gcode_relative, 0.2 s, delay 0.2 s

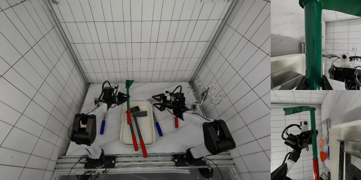R 363 -88 200, 41 89 -20, -7 -19 -98, 91. L 423 116 171, 43 -82 -38, 3 -41 91, 22. Camera -106 59 896, 64 -1 -77, -2 -100 -1

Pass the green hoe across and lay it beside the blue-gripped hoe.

T1 G91 G1 X-2.6 Y23.3 Z0.1 A-0.5 B-0.6 C0.0 S92.1
T2 G91 G1 X-0.5 Y-29.9 Z-14.4 A-1.7 B3.0 C0.4 S0.0
